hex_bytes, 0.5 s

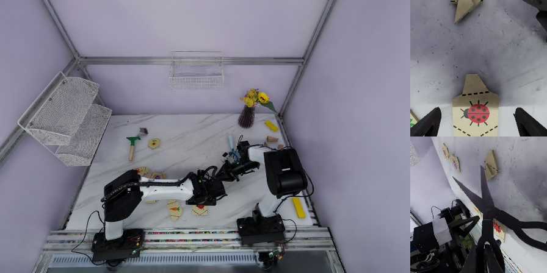R 60 814 393, -85 48 -22, 52 85 -14, 8. L -15 860 314, 1 96 29, 100 -1 -1, 85. Camera 904, 0 79 62, 100 0 0

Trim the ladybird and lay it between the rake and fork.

800800800800800800FFF7EF802810800800800188
